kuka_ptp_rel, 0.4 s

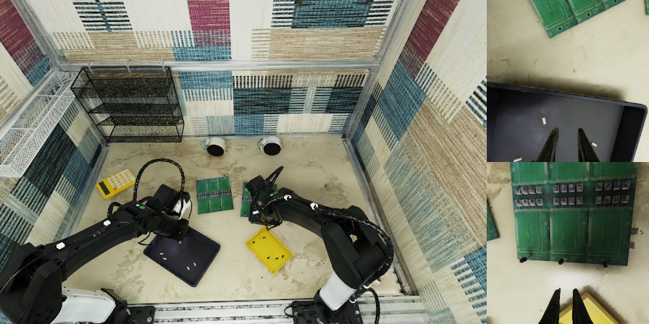R joints 34 93 56 -34 5 40, 297 -128 50, 31 11 -94, -11 -98 -15, 12. L joints -32 79 49 -40 7 -14, 240 132 76, 21 -29 -93, -35 -92 20, 19. Camera -127 -61 884, 63 -1 -77, -3 -100 -1

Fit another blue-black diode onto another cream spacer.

R: PTP_REL {A1 -0.39, A2 -5.55, A3 -5.36, A4 -6.61, A5 -1.28, A6 9.31}
R: GRIP(11.1)
L: PTP_REL {A1 -0.49, A2 2.37, A3 2.03, A4 -3.48, A5 -2.18, A6 -3.24}
L: GRIP(18.5)
